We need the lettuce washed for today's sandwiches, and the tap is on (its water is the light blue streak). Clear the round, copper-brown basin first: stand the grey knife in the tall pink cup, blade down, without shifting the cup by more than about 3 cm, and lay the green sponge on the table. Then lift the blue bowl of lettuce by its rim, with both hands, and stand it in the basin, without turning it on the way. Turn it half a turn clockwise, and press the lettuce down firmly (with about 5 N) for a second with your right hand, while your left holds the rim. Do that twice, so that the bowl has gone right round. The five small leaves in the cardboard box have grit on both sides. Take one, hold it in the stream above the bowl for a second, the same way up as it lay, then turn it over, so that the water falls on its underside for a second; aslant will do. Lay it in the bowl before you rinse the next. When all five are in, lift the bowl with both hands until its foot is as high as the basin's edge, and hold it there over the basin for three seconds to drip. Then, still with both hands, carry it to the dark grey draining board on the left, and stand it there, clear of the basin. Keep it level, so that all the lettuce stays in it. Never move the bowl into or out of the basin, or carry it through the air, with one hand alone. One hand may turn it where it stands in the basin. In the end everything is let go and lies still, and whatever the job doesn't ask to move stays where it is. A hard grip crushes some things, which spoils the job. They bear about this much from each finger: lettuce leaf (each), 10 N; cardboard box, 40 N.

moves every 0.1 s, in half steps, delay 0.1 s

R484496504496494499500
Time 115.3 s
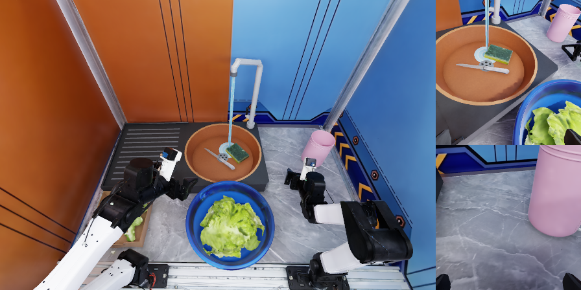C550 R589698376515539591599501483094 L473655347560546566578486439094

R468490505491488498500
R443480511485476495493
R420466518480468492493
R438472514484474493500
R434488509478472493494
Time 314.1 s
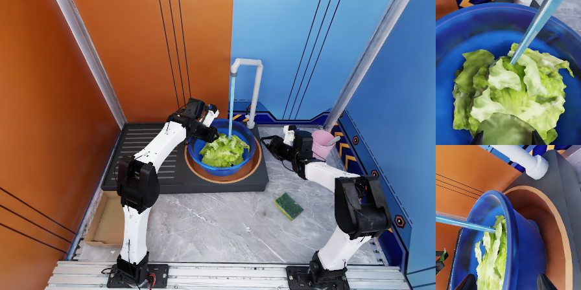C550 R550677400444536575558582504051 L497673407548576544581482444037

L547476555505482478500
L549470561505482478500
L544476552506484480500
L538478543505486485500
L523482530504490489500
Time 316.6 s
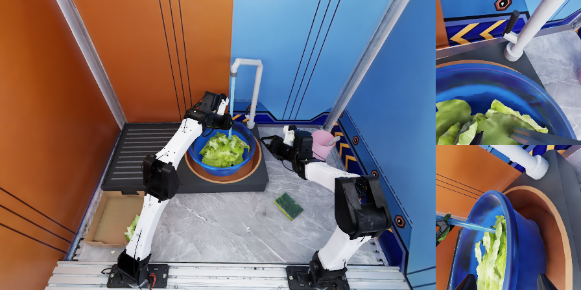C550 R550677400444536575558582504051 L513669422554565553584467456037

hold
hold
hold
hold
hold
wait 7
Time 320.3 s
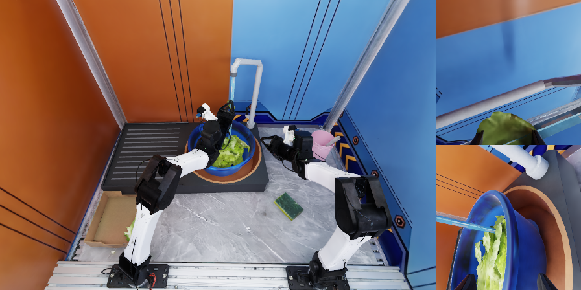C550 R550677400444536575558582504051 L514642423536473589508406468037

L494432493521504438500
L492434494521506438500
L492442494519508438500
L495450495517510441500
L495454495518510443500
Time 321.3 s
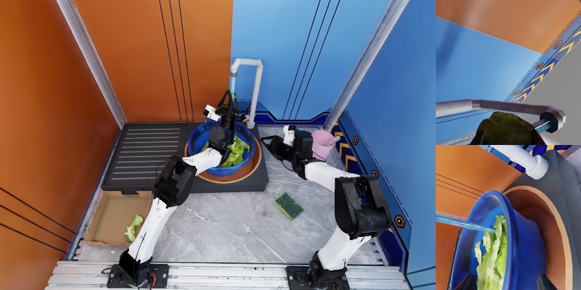C550 R550677400444536575558582504051 L513627423511438578446430453037

L500490498503506487500
L502494502501504494500
L504496501
L505496503
L507496503
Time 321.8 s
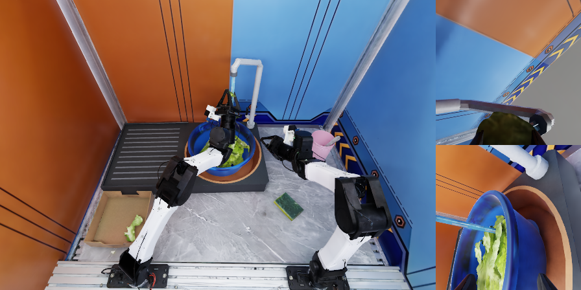C550 R550677400444536575558582504051 L513626422508436577440436452037

L507498503
L507504503
L507510505
L505510505
L505506503
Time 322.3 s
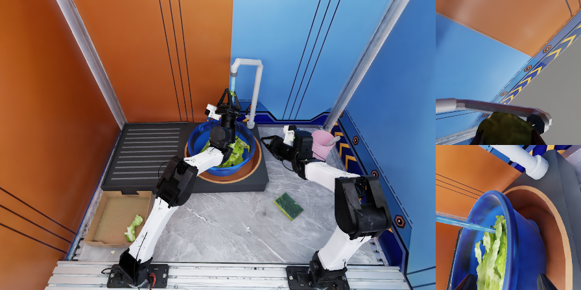C550 R550677400444536575558582504051 L513625422507436576439437452037

hold
hold
hold
L500496498
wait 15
L499504496497498507500
L499512494492498512500
L498524490485498524500
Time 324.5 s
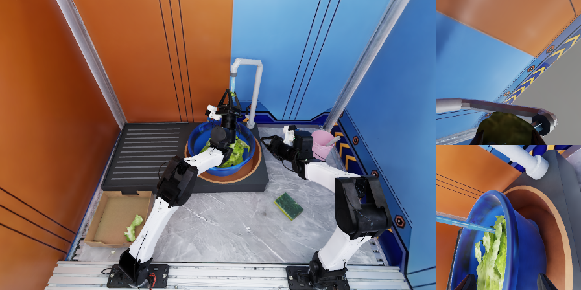C550 R550677400444536575558582504051 L514627423509437577440434454037

L495518485482496531500
L490502476481496535500
L488494474480496537500
L490504474477496542500
L491520479475498545500
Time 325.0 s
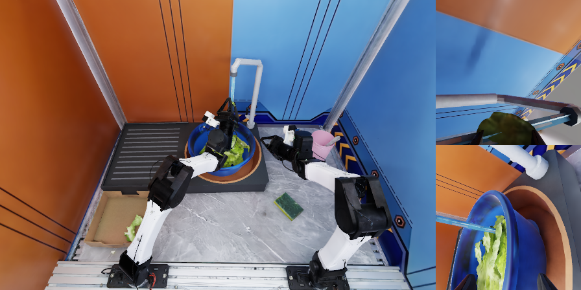C550 R550677400444536575558582504051 L514636420520453586456417465037

L494534483472498547500
L495544485470500550500
L496546482468500550500
L494544481468502550500
L491544479470502550500
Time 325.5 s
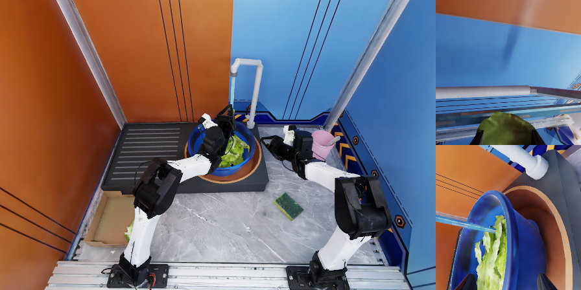C550 R550677400444536575558582504051 L514644416532477592481403483037

L489548480468504550500
L487554480468504550500
L485558481466504551500
L481560480466506551500
L479560478464506551500
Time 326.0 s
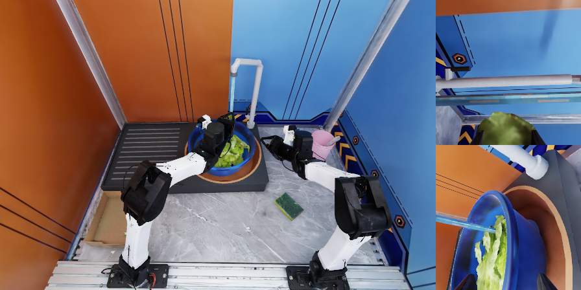C550 R550677400444536575558582504051 L515652413539505592508400502037

L477552479466508549500
L477540481468508548500
L475530481469508546500
L475530479469510546500
L472538478467510544500
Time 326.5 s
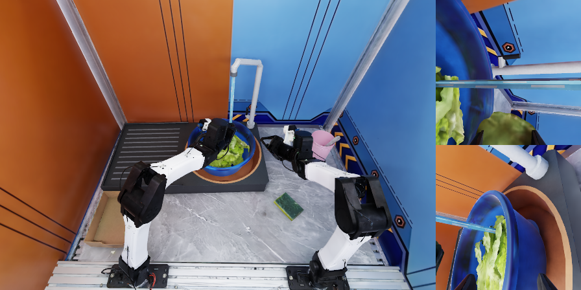C550 R550677400444536575558582504051 L515664409540537584537410522037

L472548476465512545500
L472562476461512546500
L472578478460514548500
L472596478456514549500
L470604474452516550500
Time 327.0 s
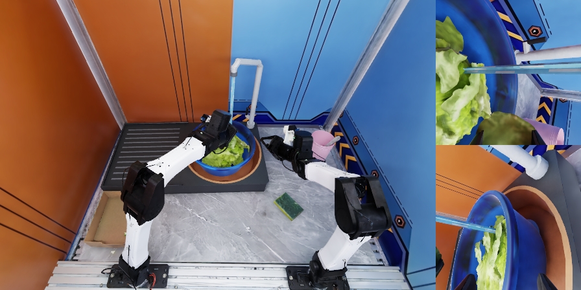C550 R550677400444536575558582504051 L514667405538560570557425533037

L467606473453514547500
L467606471457514545500
L466610475467510534500
L469608482477506526500
L471578490487502517500
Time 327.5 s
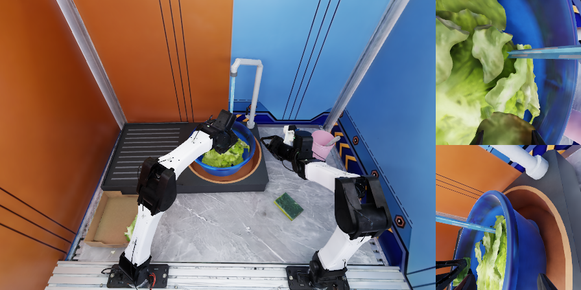C550 R550677400444536575558582504051 L513683401530581550574447541037

L475554497493498514500
L479532505498498509527
L481524508500498508527
L481526508500498508515
L479526507500496508500
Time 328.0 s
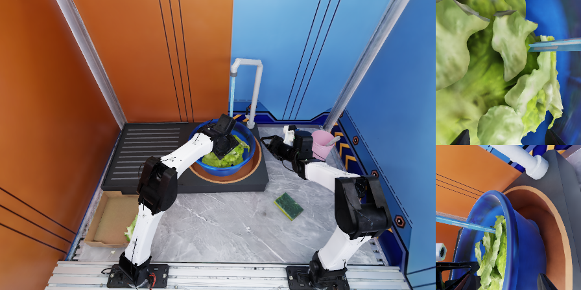C550 R550677400444536575558582504051 L512688400529584547576451542063

L481524506500496508500
L485518505499496506500
L489474498
L490436490
L475398473501504506500
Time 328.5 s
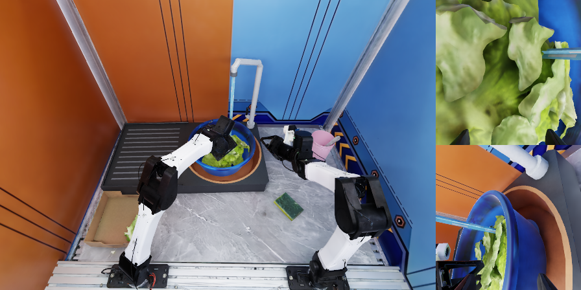C550 R550677400444536575558582504051 L510690400525585546577454543063

L460372460502510508500
L436398443501518512500
L420416434501522514500
L412436430501526514500
L443458445500522510500
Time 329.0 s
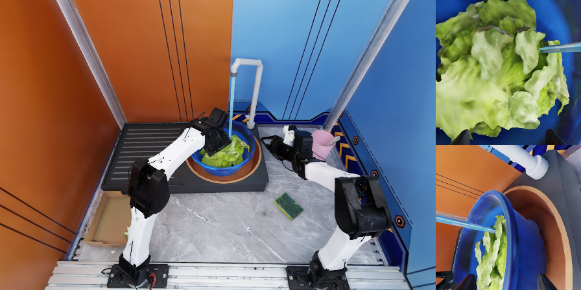C550 R550677400444536575558582504051 L501678394522587544583460538063

L451472445500526510500
L450478444500530510500
L436480434498532511500
L453464453503524505500
L453460453505526505500
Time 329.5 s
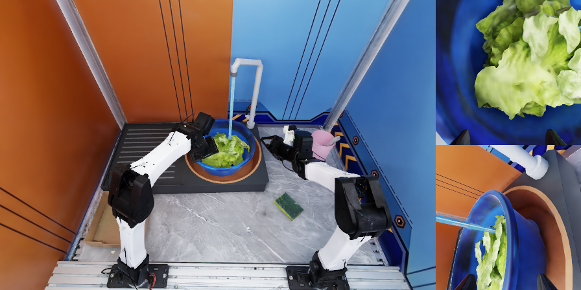C550 R550677400444536575558582504051 L487679385518591538592470527063

L453470445505530505500
L438482434502534510500
L454474451505526505500
L457472454507528505500
L455480447505530505500
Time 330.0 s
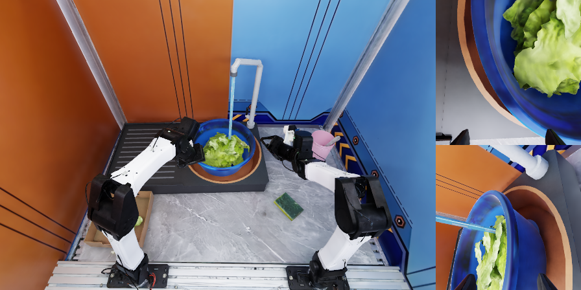C550 R550677400444536575558582504051 L476679376517592535597477513063

L441488437502534508500
L458480452505526503500
L458482452505528503500
L457488444503532505500
L444496435502534508500
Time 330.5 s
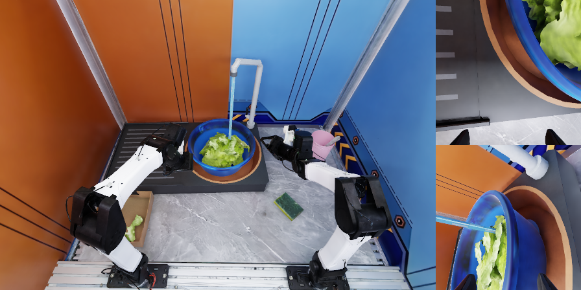C550 R550677400444536575558582504051 L465681368516593532599484498063

L460488450503528505500
L463490447503530503500
L461494443503532503500
L445502430501534506500
L463494445503528503500
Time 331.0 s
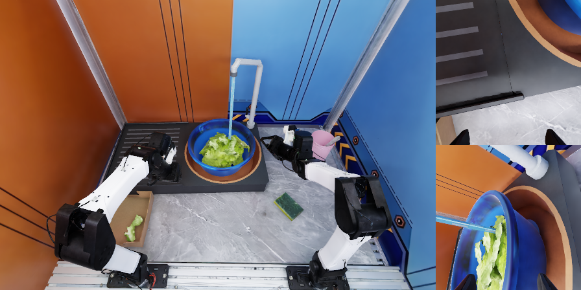C550 R550677400444536575558582504051 L453683359514594529598490483063

L465494446503530503500
L464502442503532503500
L450510431501534506500
L467502444501528504500
L470500447503530503500
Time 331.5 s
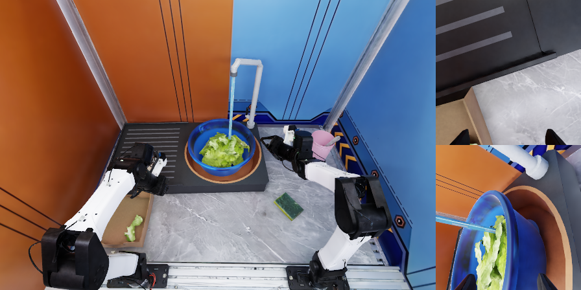C550 R550677400444536575558582504051 L442686349513595527595496469063

L467506444502532502500
L452514431501534504500
L471504445500528502500
L476504446500530502500
L471508443500530500500
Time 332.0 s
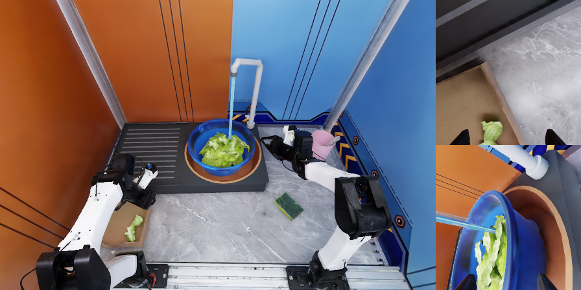C550 R550677400444536575558582504051 L431690340511596525590502456063

L458516430498530500500
L475506444500526498500
L482506447502530498500
L482506449501528496500
L478510446501524494500
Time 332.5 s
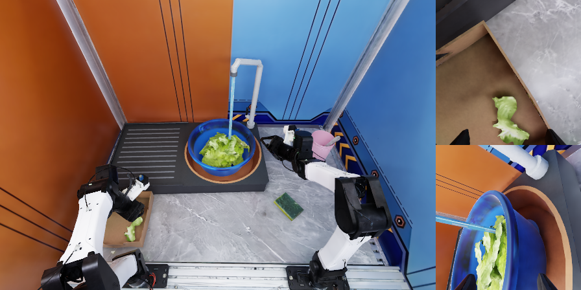C550 R550677400444536575558582504051 L421693331510597523584504446063

L485506452501524494500
L498502466503522493500
L506498470503520493500
L506498474504516491500
L509496475504514491500
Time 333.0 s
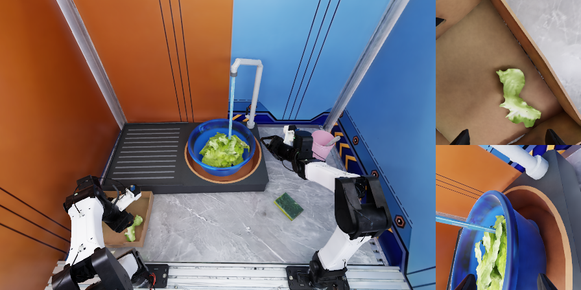C550 R550677400444536575558582504051 L413696324510597520580505440063

L512496479504512491500
L514496482504510491500
L514496482504508489500
L514496482502508489500
L515496484502508489500
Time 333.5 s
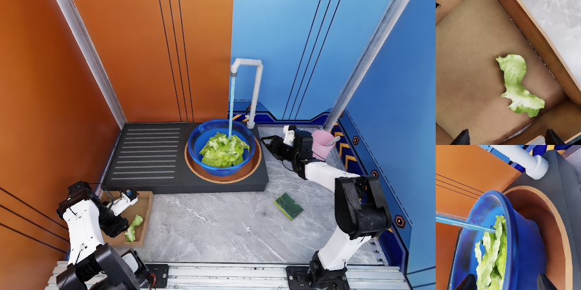C550 R550677400444536575558582504051 L410697321510597520577505436063

L520496489502506489500
L523496491502504489500
L525494494504502489500
L527494494503502487500
L525494494503500487500
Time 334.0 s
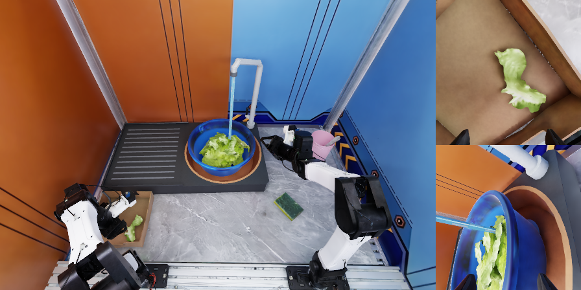C550 R550677400444536575558582504051 L409697320511597520575505434063

L525494494502500489500
L521494495502500491500
L516496496503500493500
L510496500
L506498501
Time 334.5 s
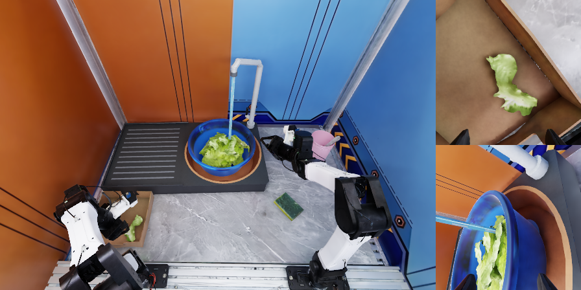C550 R550677400444536575558582504051 L412696319515597521575502434063

hold
hold
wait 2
L501528506
L507554513
L508576519
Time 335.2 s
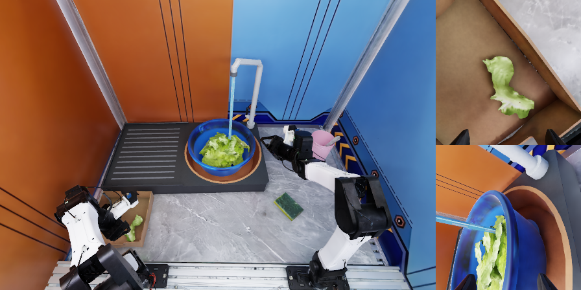C550 R550677400444536575558582504051 L413698319517596520575501434063

L505580530503500503500
L495570534505498505500
L491558535508498506500
L487544534508496506500
L489538531508496506500
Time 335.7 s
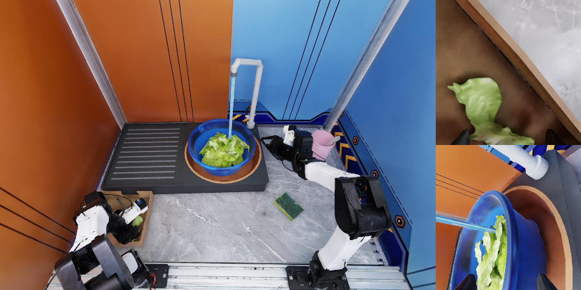C550 R550677400444536575558582504051 L417713320519596518574498433063

L489526525507496505500
L491516516505498505500
L490506512
L494504508
L493504506
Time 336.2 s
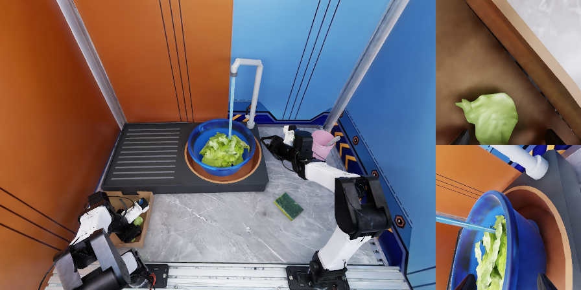C550 R550677400444536575558582504051 L417716323517596521575501433063

L495504505
L497504503498500502479
L496502501498500502479
L496502499498500502488
L496500499
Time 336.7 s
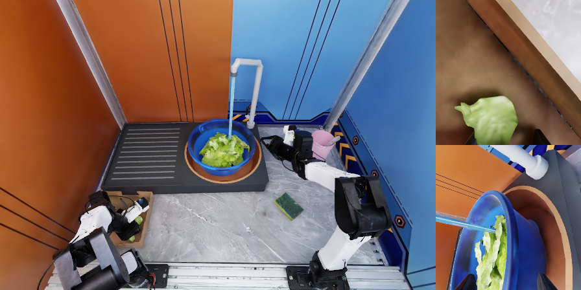C550 R550677400444536575558582504051 L416717324517596521575501433043

hold
hold
L495472497
L495444495
L497414497
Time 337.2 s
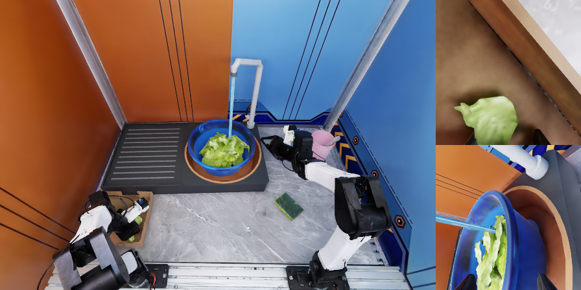C550 R550677400444536575558582504051 L416716323517597520575501433043

L502398500
L525414511501504496500
L548436524498506492500
L564450537498508490500
L564456547500502490500
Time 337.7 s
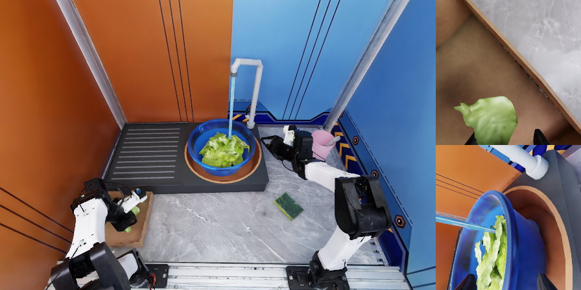C550 R550677400444536575558582504051 L418701328516596522572504430043

L560458556502496489500
L561460562504494491500
L544468550504492491500
L542466552506490492500
L544464558506488492500
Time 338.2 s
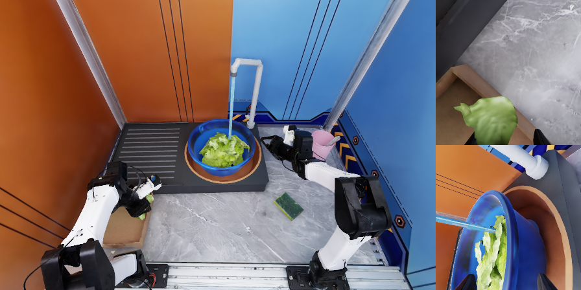C550 R550677400444536575558582504051 L430695337521596520569500428043

L557458571508492492500
L544464560508492492500
L542466560508488492500
L547466561508488492500
L556460574510488492500
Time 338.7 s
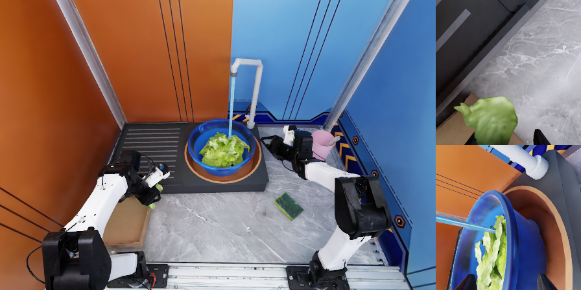C550 R550677400444536575558582504051 L440691346523595522571498430043

L545464562511490493500
L543464562510488492500
L547464563510486492500
L558460575512486489500
L549464561510488492500
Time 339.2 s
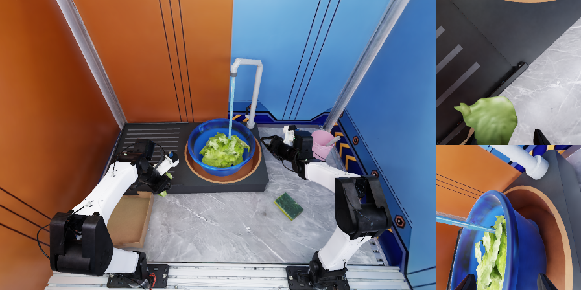C550 R550677400444536575558582504051 L449687356526593525574497433043

L547464563510486492500
L550464567510486490500
L558460577512484489500
L547466561512488489500
L549466561512486489500
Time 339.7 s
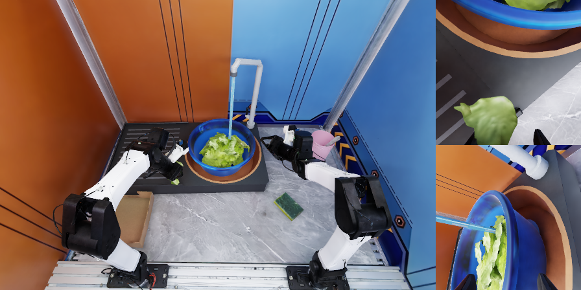C550 R550677400444536575558582504051 L460683367528592529578495438043

L551464564512486489500
L563460578513484487500
L551466564512488489500
L551468562511486487500
L554466566511484487500
